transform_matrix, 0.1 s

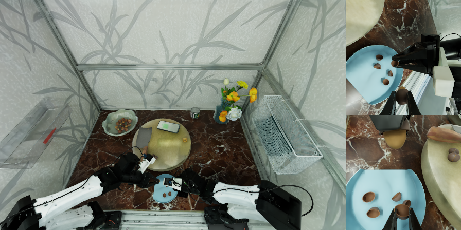R 142 -48 63, 32 71 -63, 94 -21 25, 18. L 134 28 135, 2 -79 -62, -46 -55 69, 15. Camera -112 -62 888, 67 -1 -75, -3 -100 -2
right matrix: -0.049 0.945 0.324 0.142 0.676 -0.208 0.707 -0.048 0.736 0.253 -0.628 0.063; gripper: 0.018
left matrix: 0.885 -0.465 0.015 0.134 -0.276 -0.552 -0.787 0.028 0.374 0.693 -0.617 0.135; gripper: 0.015

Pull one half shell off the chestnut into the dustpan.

right matrix: -0.043 0.996 0.076 0.125 0.657 -0.029 0.753 -0.037 0.752 0.082 -0.654 0.047; gripper: 0.005
left gripper: 0.000
